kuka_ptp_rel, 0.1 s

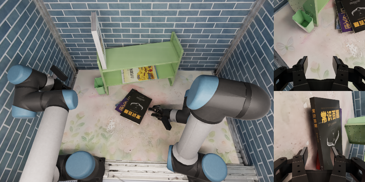R joints -194 -73 134 9 -324 -330, 344 -46 62, 39 74 -55, 35 43 83, 43. L joints -175 -120 126 -114 -107 45, 338 400 306, 33 -26 -91, -67 -74 -3, 47. Camera -113 29 1000, 55 3 -83, 2 -100 -2

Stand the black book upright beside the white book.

R: PTP_REL {A1 0.06, A2 -0.14, A3 0.04, A4 -0.09, A5 0.04, A6 -0.05}
R: GRIP(42.7)
L: GRIP(47.2)
